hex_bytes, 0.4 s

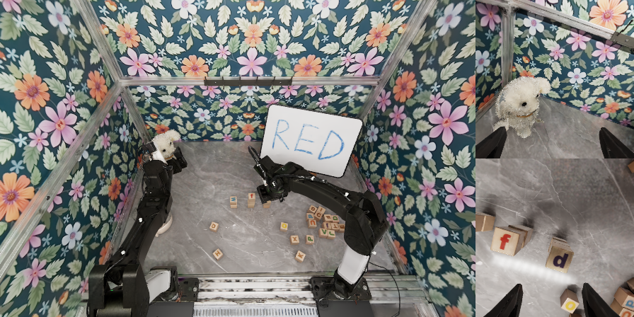R 128 775 440, -7 96 26, 95 -2 32, 58. L -271 607 526, -15 13 98, 94 -28 18, 93. Camera 907, 0 77 64, 100 0 0

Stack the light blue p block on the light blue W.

67F9B78279277F74AA740800800800800800800000
